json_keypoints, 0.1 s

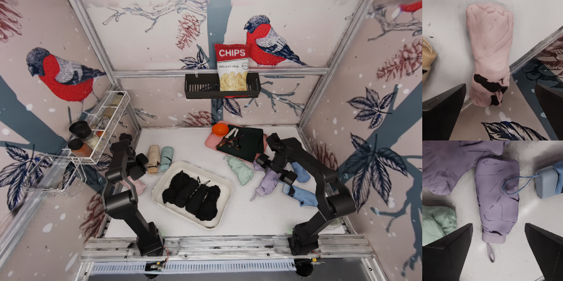R 287 -236 110, 0 0 -100, -70 -72 0, 58. L 304 480 113, 1 35 -94, -76 61 21, 75. Camera -131 62 875, 65 0 -76, -1 -100 -1
{"right": {"points": [286.7, -236.1, 230.1, 314.4, -208.2, 110.2, 260.1, -264.0, 110.0]}, "left": {"points": [301.8, 438.6, 225.4, 267.3, 509.1, 122.9, 339.8, 451.0, 102.6]}}

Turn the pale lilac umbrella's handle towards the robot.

{"right": {"points": [288.7, -236.8, 208.8, 322.7, -201.5, 88.9, 254.8, -271.5, 88.7]}, "left": {"points": [303.3, 446.4, 204.0, 271.4, 517.9, 101.3, 344.9, 459.8, 82.5]}}
